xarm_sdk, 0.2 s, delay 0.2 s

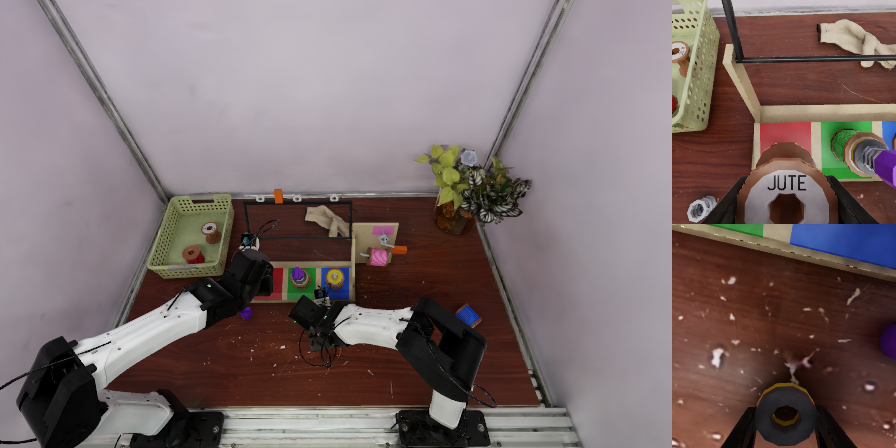R 215 -37 23, 30 6 -95, 21 -98 0, 39. L 330 142 164, 73 0 -68, -1 -100 -1, 53. Camera -112 -68 900, 63 0 -77, -1 -100 -1
right.set_servo_cartesian([214.6, -37.2, 23.2, 180.0, -17.9, 12.1])
right.set_gripper_position(360)
left.set_servo_cartesian([329.9, 141.8, 164.3, -179.5, -47.1, -1.0])
left.set_gripper_position(491)

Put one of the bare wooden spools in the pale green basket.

right.set_servo_cartesian([214.8, -37.5, 23.2, 179.9, -18.0, 12.1])
right.set_gripper_position(0)
left.set_servo_cartesian([329.8, 142.2, 169.5, -180.0, -47.8, -0.3])
left.set_gripper_position(120)
